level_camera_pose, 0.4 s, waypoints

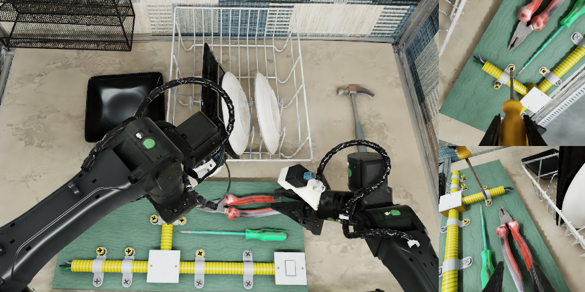R 140 737 219, -80 54 26, 36 9 93, 30. L -70 676 194, 3 100 1, 61 -1 -80, 24. Camera 881, 2 91 42, 100 -2 0
R535684305420554526536509593030 L483669298503600501561499420024

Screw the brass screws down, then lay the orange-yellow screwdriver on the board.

L483672299500600498560499420000
